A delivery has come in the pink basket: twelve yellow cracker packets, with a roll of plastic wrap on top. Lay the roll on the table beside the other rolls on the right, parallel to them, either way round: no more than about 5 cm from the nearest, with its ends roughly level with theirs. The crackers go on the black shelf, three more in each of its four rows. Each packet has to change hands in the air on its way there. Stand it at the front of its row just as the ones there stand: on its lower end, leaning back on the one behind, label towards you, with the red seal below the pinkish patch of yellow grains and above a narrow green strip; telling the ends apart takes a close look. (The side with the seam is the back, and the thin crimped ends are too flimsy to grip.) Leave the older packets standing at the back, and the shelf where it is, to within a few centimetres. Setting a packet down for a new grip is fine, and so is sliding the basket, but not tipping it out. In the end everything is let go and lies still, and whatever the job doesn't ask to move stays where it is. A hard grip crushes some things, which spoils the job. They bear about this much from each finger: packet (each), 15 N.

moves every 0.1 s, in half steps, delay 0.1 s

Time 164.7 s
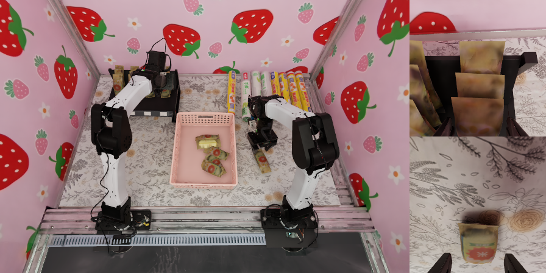C559 R559714359507598480596498527053 L453689437501575567600502497052

R504514501506500501500
R504514501508502501500
R504516501506502501500
R504516501506502501500
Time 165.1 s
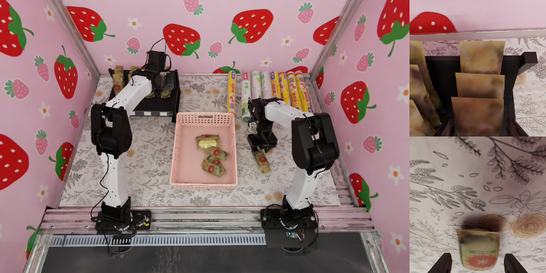C559 R559716358507598480596498527053 L453689437501575567600502497052

R503516504506500501500
R503514504506500501500
R502516502
R502518502
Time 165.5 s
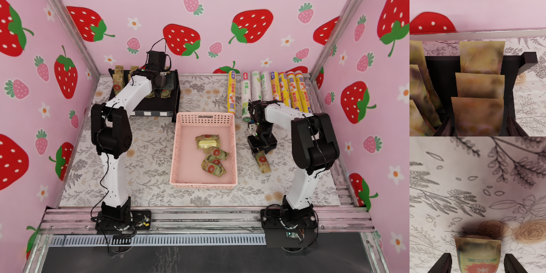C559 R559718358507598481596498526053 L453689437501575567600502497052

R504520499
R504520499
R504516499502500500495
R502512502502500500495
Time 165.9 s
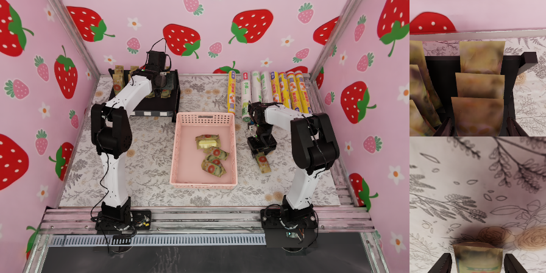C559 R559720358507598482596498526052 L453689437501575567600502497052

R502510502502500500495
R504510499502500500495
R504510499500500500495
R504510497500500500495
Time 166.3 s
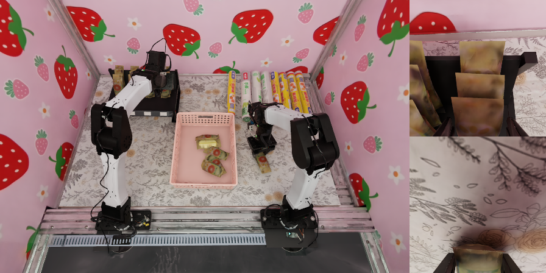C559 R559721358506598483596498526043 L453689437501575567600502497052

R504508497500500500495
R502506498500500500495
R502502500500500500495
R500500502500500500495
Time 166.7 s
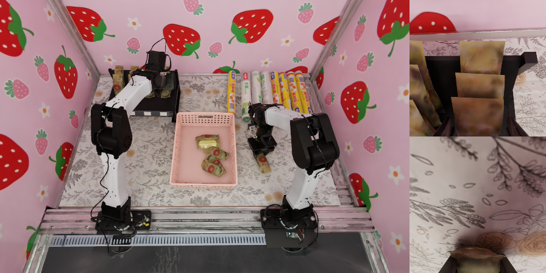C559 R559722358506598483597498526036 L453689437501575567600502497052

R500500500500500500495
R500500500500500500495
hold
hold
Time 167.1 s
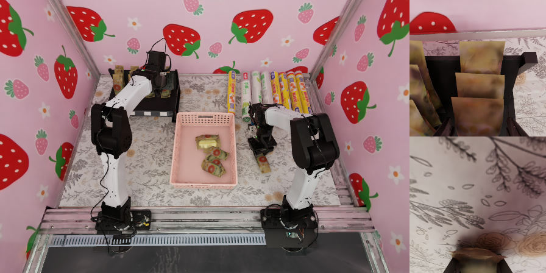C559 R559722358506598483597498526032 L453689437501575567600502497052

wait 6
R500482500 L501486490
R500466500 L501472478
R496440503 L499452462500500498512
R493418507503502504500 L499430450502498498512
R472398520506512511500 L490414439503490492506
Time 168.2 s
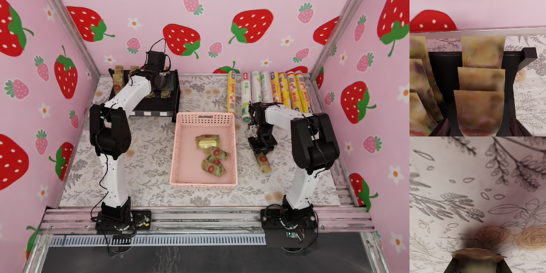C559 R559719358507598482597498526031 L453687435501575566600502497060

R457388526504522518500 L485412431502482484500
R441396530503530524500 L479440436499474478500
R433410527500534528500 L474466445496470472500
R443436512495530525500 L476490459495472476500
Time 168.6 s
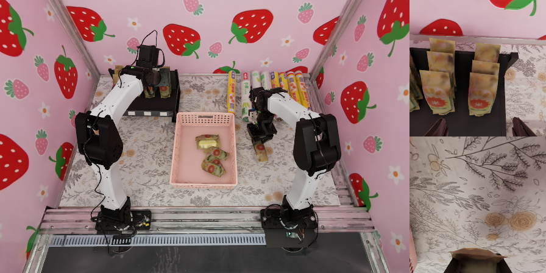C559 R554705366498599487598504518031 L451673427502572570600494504063

R437444512493530525500 L477498465495470474500
R430448517494532527500 L473492465498468470500
R434454519495528525500 L474486469501470474500
R429450524497530527500 L476476469502470471500
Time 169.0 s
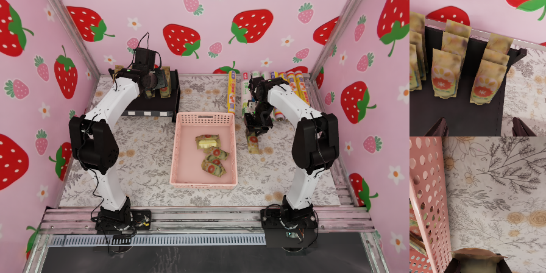C559 R546697370485598489599516505031 L448674422501573568597483517063

R425448526496532529500 L478472473504468469500
R431454525497530527500 L482478474504472471500
R425454528498530529500 L482480472504470469500
R419452529498532529500 L482482472504468467500
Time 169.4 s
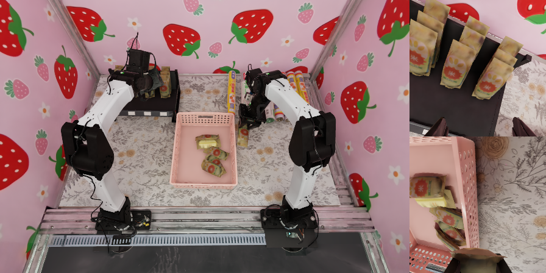C559 R538691374473596492596526492031 L445672418500573569591471530063

R424456532499530526500 L485480476504472471500
R416456537502530528500 L487478476504470469500
R414456540502532530500 L489478475506470469500
R419458541504530530500 L491482475504472471500
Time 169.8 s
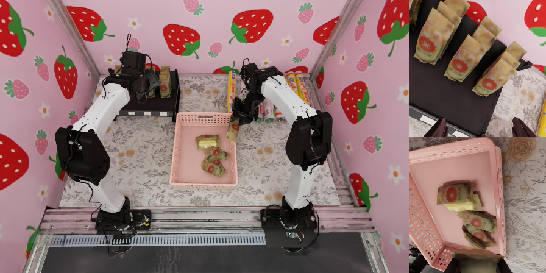C559 R528687378463593496591535479031 L442670414500572569581460542063

R413458544504530530500 L491484475504472471500
R407458547504532532500 L491484475506470469500
R411460546506528529500 L493486475504472471500
R407462547506530531500 L495484474504470469500
